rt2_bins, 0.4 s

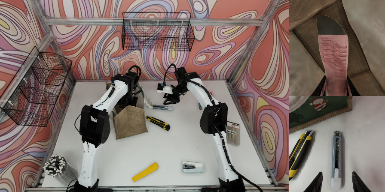R 503 -72 85, 4 55 -83, 99 -11 -2, 50. L 419 150 115, 8 3 -100, -20 -98 -5, 30. Camera -117 60 888, 63 0 -77, 0 -100 0

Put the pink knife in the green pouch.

0 128 128 128 128 128 128 114 125 125 101 115 131 131 255
